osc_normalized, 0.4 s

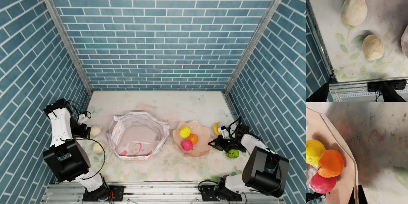R 246 -297 60, 33 59 -73, -23 -71 -67, 3. L 239 440 168, -2 -1 -100, -11 -99 1, 86. Camera -125 53 886, 65 0 -76, 0 -100 0

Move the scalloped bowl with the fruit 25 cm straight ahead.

[0.253, -0.007, 0.016, 0.010, -0.008, 0.016, 1.00, 0.000, 0.000, 0.000, 0.000, 0.000, 0.000, -0.82]
